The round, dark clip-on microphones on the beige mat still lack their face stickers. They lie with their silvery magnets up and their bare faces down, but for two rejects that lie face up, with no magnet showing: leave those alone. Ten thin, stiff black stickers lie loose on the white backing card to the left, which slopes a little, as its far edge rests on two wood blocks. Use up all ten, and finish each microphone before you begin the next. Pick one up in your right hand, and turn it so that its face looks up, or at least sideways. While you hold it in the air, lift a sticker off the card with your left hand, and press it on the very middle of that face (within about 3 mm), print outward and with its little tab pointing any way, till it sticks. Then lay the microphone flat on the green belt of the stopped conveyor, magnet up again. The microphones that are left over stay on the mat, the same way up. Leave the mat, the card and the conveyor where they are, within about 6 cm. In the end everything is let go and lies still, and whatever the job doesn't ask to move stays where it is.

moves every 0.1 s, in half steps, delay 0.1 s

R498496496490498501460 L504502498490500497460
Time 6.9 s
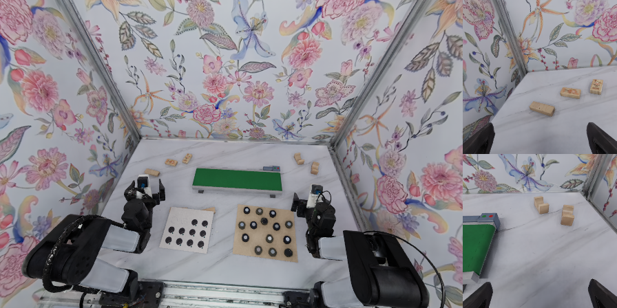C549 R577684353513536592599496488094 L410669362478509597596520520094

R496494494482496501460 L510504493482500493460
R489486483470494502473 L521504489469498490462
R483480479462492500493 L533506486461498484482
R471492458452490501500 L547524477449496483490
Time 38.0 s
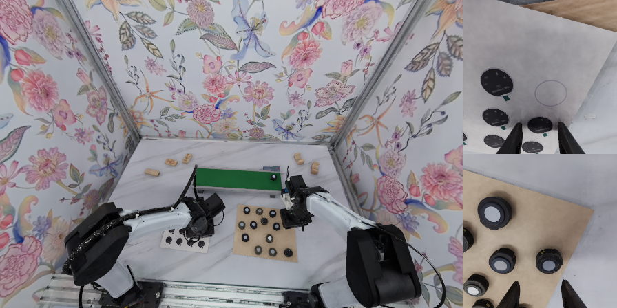C549 R555695327496600503599503517041 L469701319501600509599498514037

R510506533520508499500 L500502500
R510502535520508499500
R510502533518506499500
R510502533518506499500 L498504500
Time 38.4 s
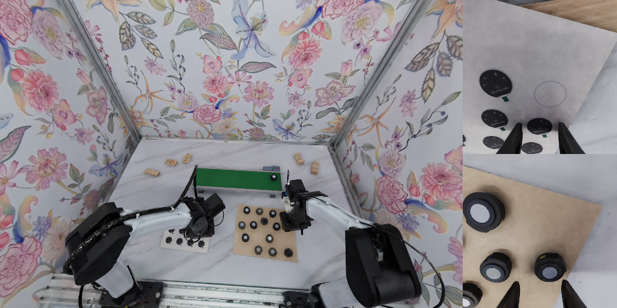C549 R555699326496600505599503515041 L469701320501600509599498514037

R510502533516506499500
R510502531514506497500
R510504531514506497500 L500504500
R510506529512506497500
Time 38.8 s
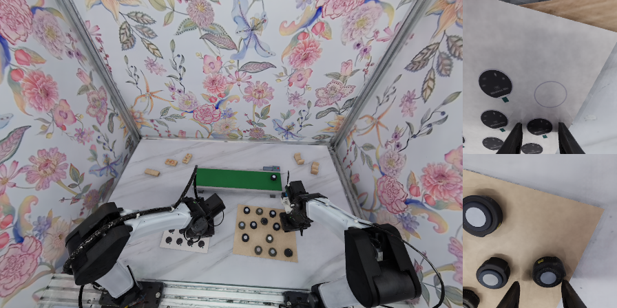C549 R555700326496600507599503515041 L469702320501600509599498514037

R510506527512504497500
R510502527512504497500
R510498529512504497500
R510496529512504497500
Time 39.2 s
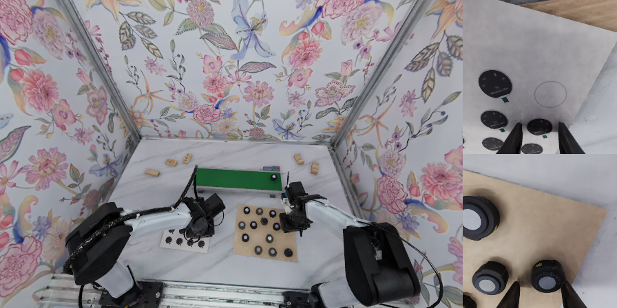C549 R555701326496600507599503514041 L469702320501600509599498514037

R510496529512504497500
R510496527512504497500
R509496523510504497500
R509498517506504498500
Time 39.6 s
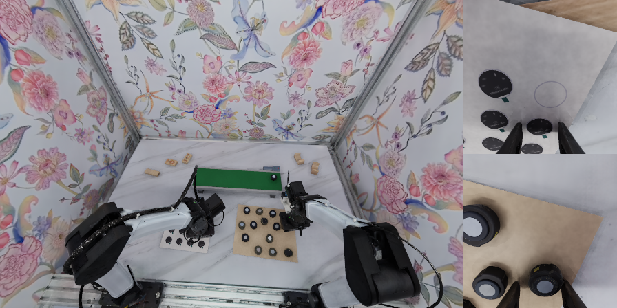C549 R556701328496599511599502514041 L469702320501600509599498514037

R507498510
R502498506
R500496504
R498496504
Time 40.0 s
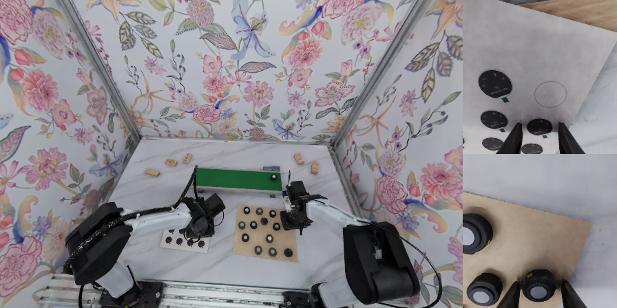C549 R557701329498599511599501513041 L469702320501600509599498513037

R498496504
R498496504
R498496504
R498496504
R498496504
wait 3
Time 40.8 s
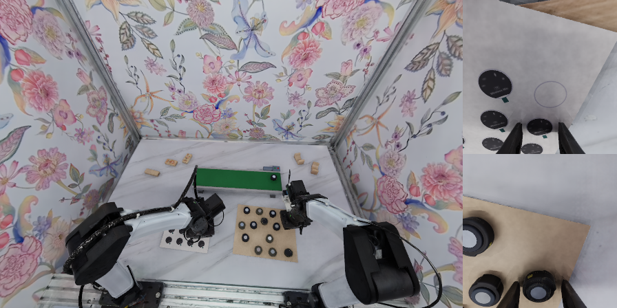C549 R556701330497599512599501512041 L469702320501600509599498513037

hold
R500500498500500500482
R500500498500500500482 L500504500
R500490498500500500490 L500504500
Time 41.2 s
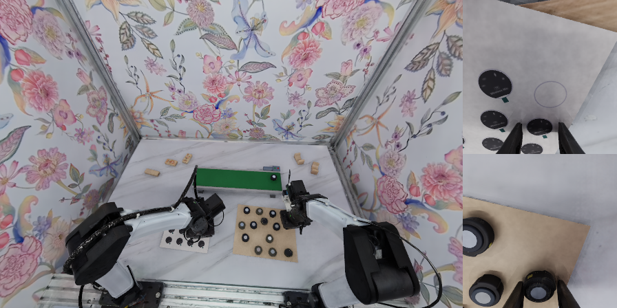C549 R556701330497599512599501512031 L469702320501600509599498513037

R500480498500500500493 L500504498
R498464498499500510493 L500504500
R494450498499502520493
R482434495500502536490 L500504500
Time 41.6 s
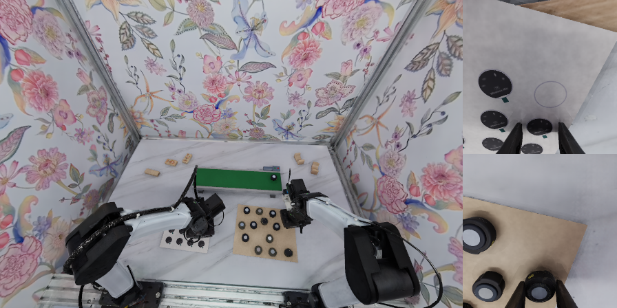C549 R557698331496599511599503511030 L469702320501600509599498513037

R467426492501500548490 L500504500
R447420487501496554504 L500504500
R433418482501494556500
R439436482501494546500
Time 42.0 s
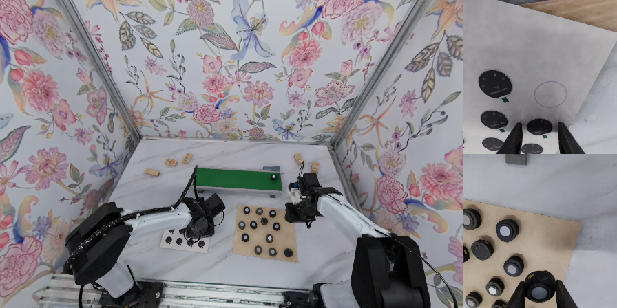C549 R555689332478597514598521507030 L469702320501600509599498513037

R433436482501496546490 L500504500500500502483
R427434484501498550490 L500504500500500502483
R437440488501498542504 L498504498500498502491
R431432490503498546500 L496504498
